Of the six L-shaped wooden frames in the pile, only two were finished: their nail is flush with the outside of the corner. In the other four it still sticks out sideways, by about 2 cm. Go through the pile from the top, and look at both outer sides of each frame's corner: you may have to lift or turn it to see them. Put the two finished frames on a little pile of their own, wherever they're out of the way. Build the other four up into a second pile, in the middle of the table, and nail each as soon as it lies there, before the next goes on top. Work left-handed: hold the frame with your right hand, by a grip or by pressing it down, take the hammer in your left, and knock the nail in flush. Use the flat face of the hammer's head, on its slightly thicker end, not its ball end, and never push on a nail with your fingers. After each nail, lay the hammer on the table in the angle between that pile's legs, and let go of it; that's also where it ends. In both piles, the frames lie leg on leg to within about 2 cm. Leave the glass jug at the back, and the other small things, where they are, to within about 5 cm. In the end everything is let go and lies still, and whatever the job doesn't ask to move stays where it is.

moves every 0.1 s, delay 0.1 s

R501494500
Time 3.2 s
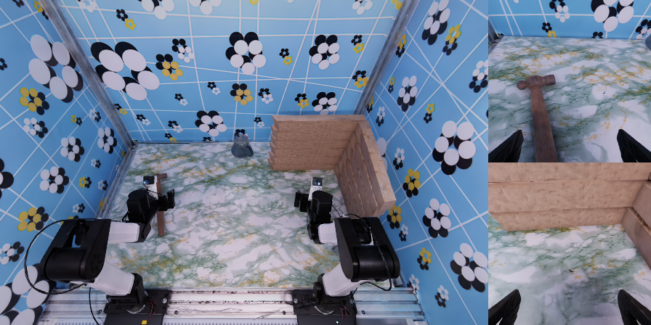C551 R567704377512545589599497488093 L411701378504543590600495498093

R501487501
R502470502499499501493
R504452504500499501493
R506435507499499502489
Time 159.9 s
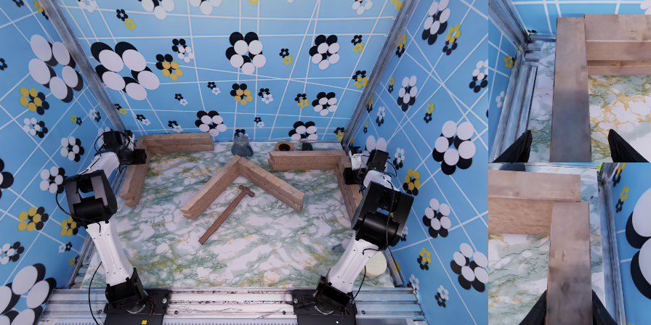C551 R611700397503576565600495501035 L371698424495574567600500508076

R499460500 L511462474498503500485
R499440500498499501490 L517463466497505500485
R499437501 L525479461495508500491
R498435506504500501490 L529494460494509500500
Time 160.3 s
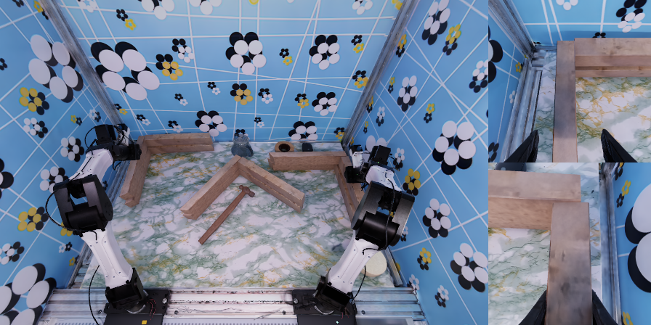C551 R611697395502581559600495503035 L374683418496572569600500506062

R497441508507500501490 L530507462493510501500
R497451507508500501490 L533512464493511501500
R497458508509500501490 L533510466494512502500
R497461509510500500490 L533506466496512502500
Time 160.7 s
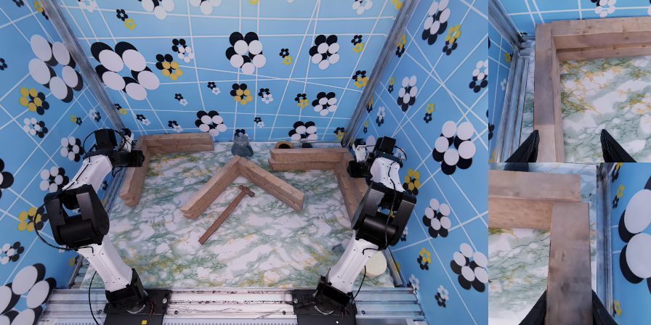C551 R611690395501584555600496503035 L383682406501575566600500498061

R498460512512500500490 L523504477497509502500
R500458513513500500490 L524505477497509502500
R500458514513500500490 L526507476497509502500
R499459514513500500490 L532510469496510502500
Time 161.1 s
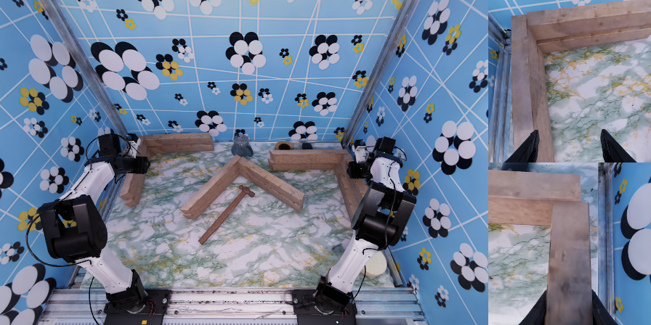C551 R611690394501584554600496503035 L392682397506576565600500490061

R498463512512500500490 L524505479497509501500
R496471508509499500490 L524503480498509502500
R497478505507499500490 L527507477497509502500
R499486505505499500490 L532511469495510502500
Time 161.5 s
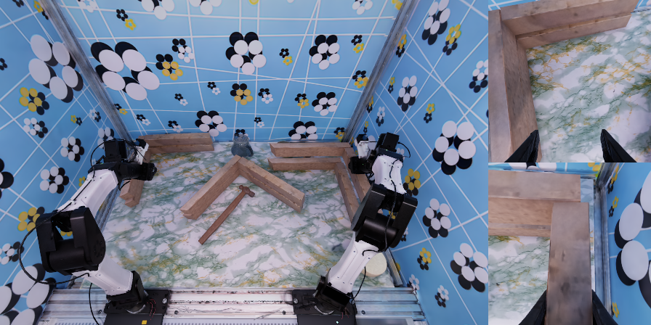C551 R611683396501580560600496503035 L401681390511576564598501482061

R501494503 L524508479496508502500
R501500502 L523507479496508502500
R502502500 L526510476495508502500
R502502500 L532513469494509502500
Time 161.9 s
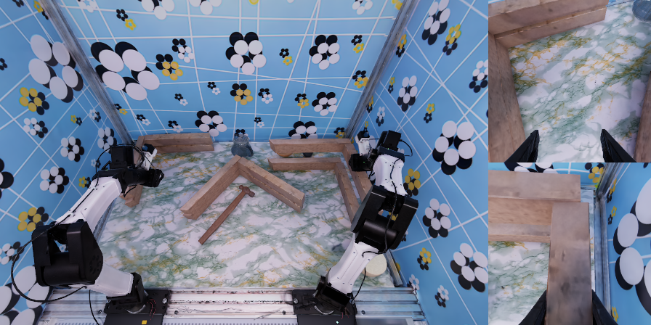C551 R610680397500578563600497504035 L410681383516576563597501474061

R502502500 L524510477495507502500
R502502500 L522510478495506503500
R502503500 L524512477494507503500
R502503499 L530514472493508503500
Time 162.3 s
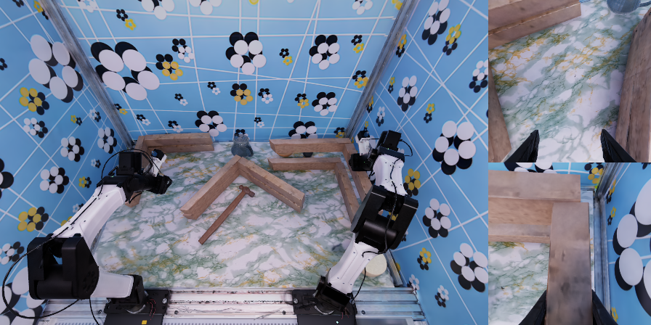C551 R610680398500578563600497504035 L420681377522576561594501465061

R501503499 L522512478494505503500
R501503499 L521511479494504503500
R501503499 L523513478493504503500
R501503499 L529514473493506503500
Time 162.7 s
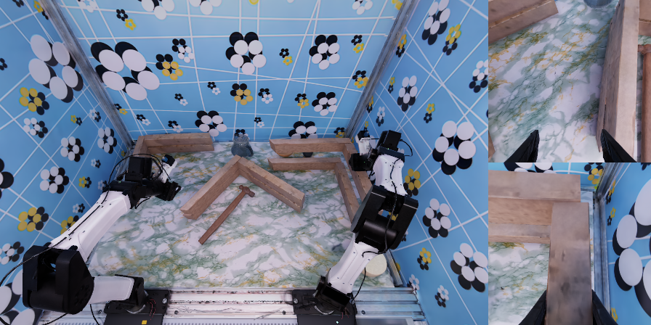C551 R610680398500578563600497504035 L430681370527577558590502456061

R501503499 L521513479493504503500
R501503499 L519512480494503504500
R501503499 L523512480494504504500
R501503499 L530513476494506504500
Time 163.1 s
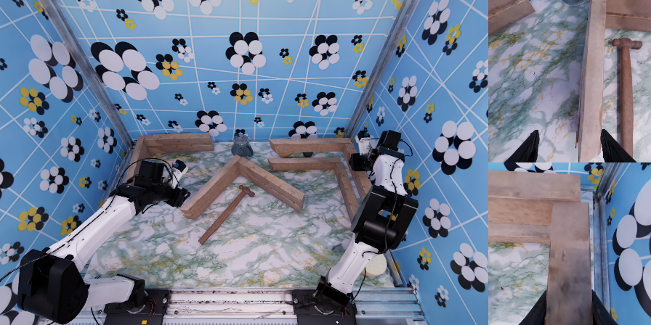C551 R610680398500578563600497504035 L441681364532578555586501449061

R501503499 L520513481494504504500
R501503499 L518514483494503504500
R500503499 L521515483494503505500
R500503499 L530515479494505505500
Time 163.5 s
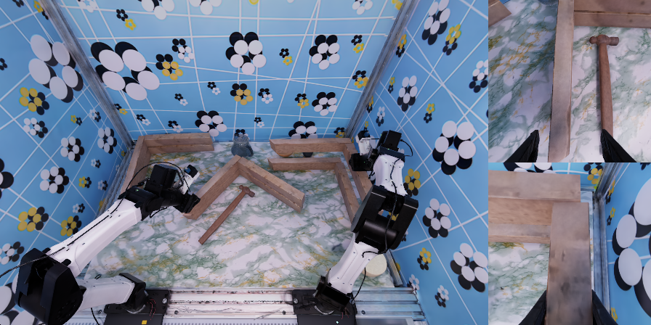C551 R611680398501578563600497503035 L451681359536578551581500442061

R500503499 L521515484494503505500
R500502499 L519518487495502505500
R500503499 L522520488495502506500
R500502499 L528522487495504506500
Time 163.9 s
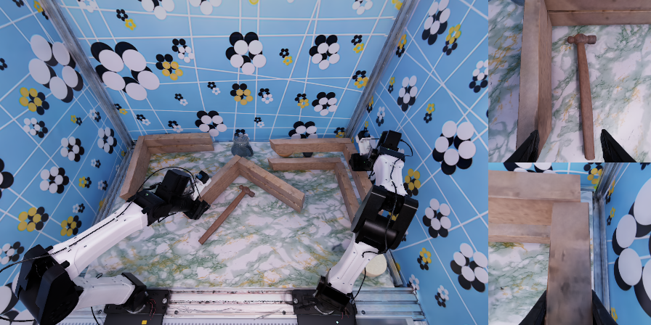C551 R611680398501578563600497503035 L461682353540579547577499436061

R500502500 L523519491496503505500
R500502500 L518515497498501505500
R500502500 L516512499499501504500
R500502500 L517511499499502504500
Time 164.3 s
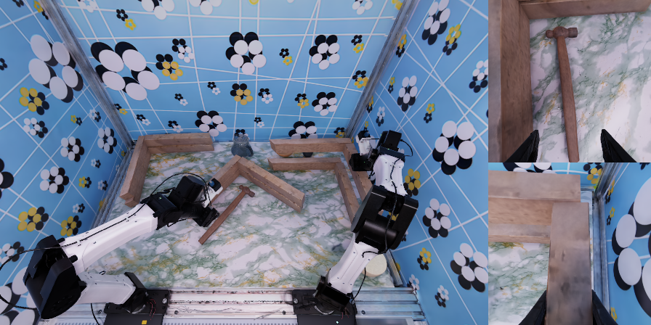C551 R611680398501578563600496503035 L469687347541582541572499431061

R500502500 L515510501499501503500
R499502500 L513507503500500503500
R499502500 L511506504500500503500
R500502500 L510505505500500503500
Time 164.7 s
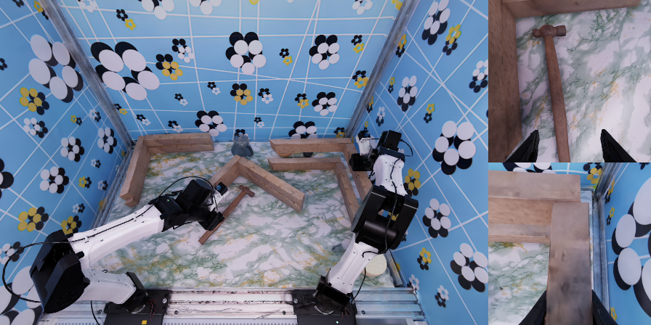C551 R611680397501578563600496503035 L474689345541582539570498429061

L509506505500500503500
L509507504500500504500
L509507503500500504500
L507507504500500503500
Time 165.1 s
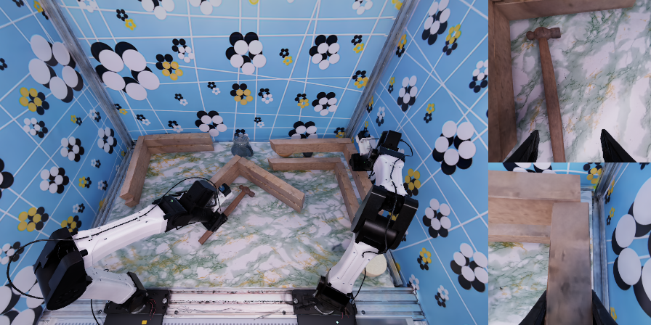C551 R611680397501578563600496503035 L476689344542582538569498428061

L504506505500499503500
L502505506500499503500
L501506506500499504500
L501506506500499504500
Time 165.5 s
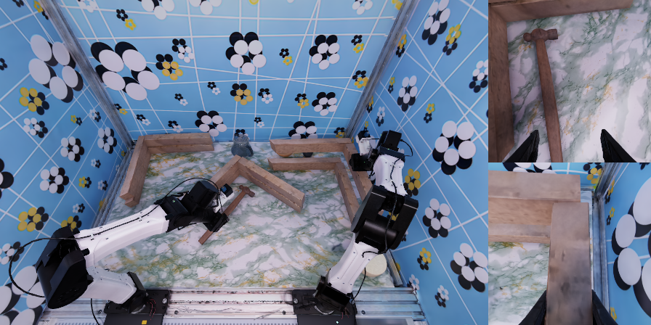C551 R611680397501578563600496503035 L477689344543582538569498427061

L501506506500499504500
L501505504500499503500
L500503502
hold
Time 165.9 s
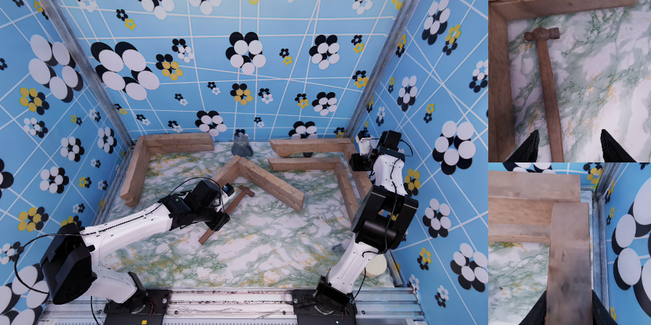C551 R611680397501578563600496503035 L478690346540583538569499428061

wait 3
L499501499
R494497498500499500490
R489494497500498500490
R475489493500494500490
R463485489500490500490
R464484488500491500490
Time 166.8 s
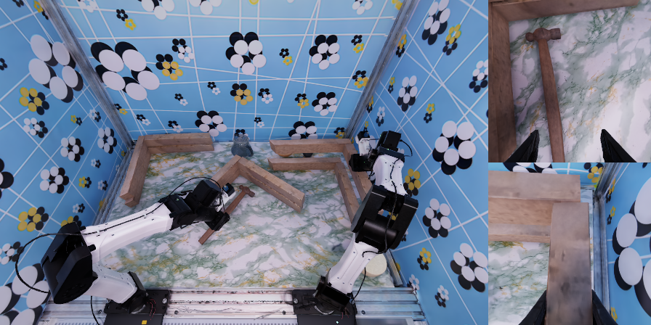C551 R610681397500578562600496504035 L478690346540583539570500428061

R456479487502488500490
R452476488504487500490
R448477486504486501490
R443479488504485502490
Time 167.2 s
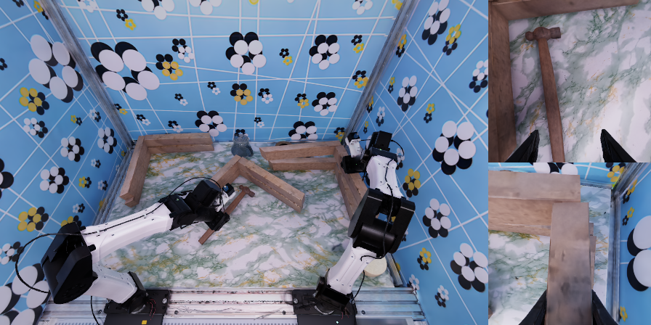C551 R600680395495579561599495514035 L478690346540583538570500428061

R441482490503484502490
R440485489503484503490
R456487490502488503490
R457488490502488503490
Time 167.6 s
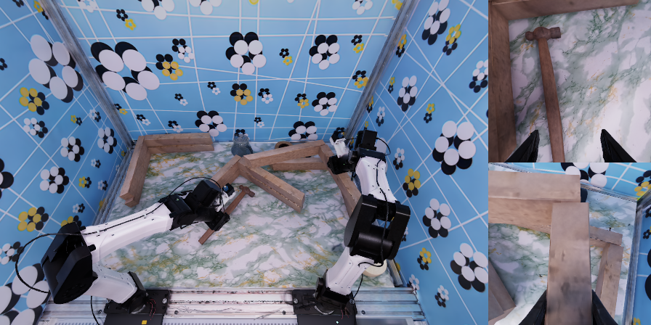C551 R585678394487578561596495527035 L478690346539584538570500428061

R456487492503488502490
R448487491503486502490
R442486493503484502490
R441485495503484502490
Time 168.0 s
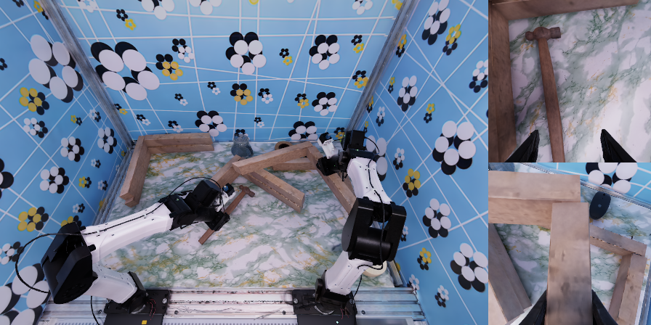C551 R573678393480579559593495537035 L478690346539584538570500428061

R444485495503485503490
R461486494503489503490
R462485496503489503490
R459485498503489503490
